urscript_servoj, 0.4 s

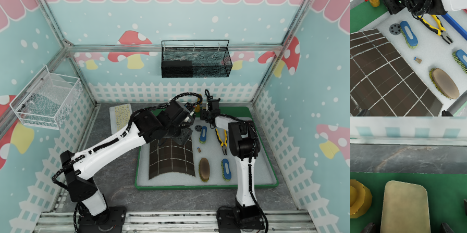R joints 11 132 91 1 4 5, 598 -211 54, 76 5 -65, 6 -100 0, 61. L joints -56 97 106 -59 -10 -12, 274 -37 299, 50 -40 -77, -63 -78 0, 64. Camera -126 -7 878, 64 0 -77, 2 -100 2
servoj([0.1899, 2.3020, 1.5816, 0.0239, 0.0733, 0.0786]) # right
rq_move(87) # right
servoj([-0.9786, 1.6951, 1.8423, -1.0359, -0.1811, -0.2083]) # left
rq_move(78) # left

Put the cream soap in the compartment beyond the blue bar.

servoj([0.1907, 2.3002, 1.5756, 0.0288, 0.0770, 0.0746]) # right
rq_move(151) # right
